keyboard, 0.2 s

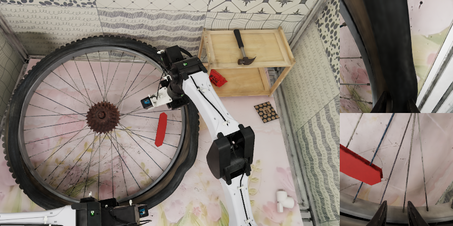R 27 743 450, -18 97 18, -42 -24 88, 31. L -143 822 82, 4 97 23, 19 22 -96, 27. Camera 881, 3 88 47, 100 -4 0

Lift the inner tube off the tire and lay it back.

R> a1 r2 s41 k3 e9 j2 L> x4
